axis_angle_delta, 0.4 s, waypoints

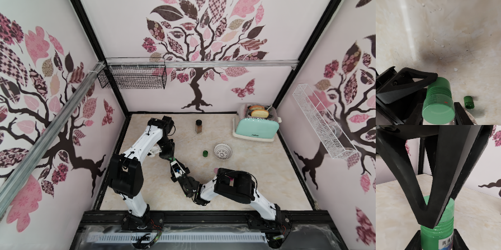R 265 162 106, 87 50 2, 49 -86 17, 33. L 276 172 149, -11 -21 -97, 99 0 -11, 33. Camera -124 72 885, 65 1 -76, 0 -100 -2

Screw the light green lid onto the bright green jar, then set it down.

right position: 0.0 0.0 0.0; rotation: 0.65 -0.22 -0.73 0.3; gripper: 2.7
left position: -0.1 -0.3 -1.2; rotation: -0.09 -0.20 -0.98 5.7; gripper: 1.8
